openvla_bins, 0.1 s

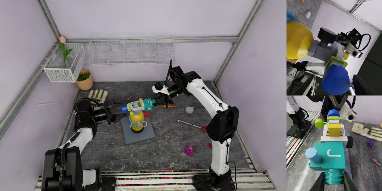R 60 33 766, -84 48 26, -25 -76 60, 33. L -105 73 737, 96 -21 20, -11 -89 -44, 62. Camera 878, 0 -63 -77

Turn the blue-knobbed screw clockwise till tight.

128 128 128 128 128 128 0 128 128 128 128 128 128 172
